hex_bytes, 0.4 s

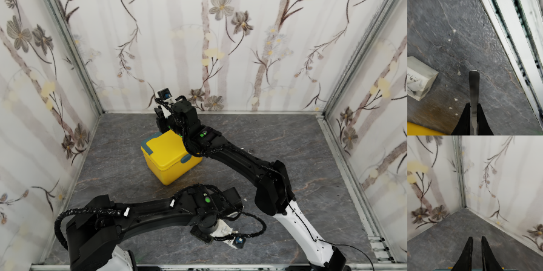R -156 610 632, -65 17 74, 75 1 66, 12. L 31 789 259, 11 99 6, -51 11 -86, 9. Camera 879, 1 77 64, 100 -1 0

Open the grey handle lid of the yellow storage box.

8647F377F80587680CDEC5F48086F3A498E9661F47
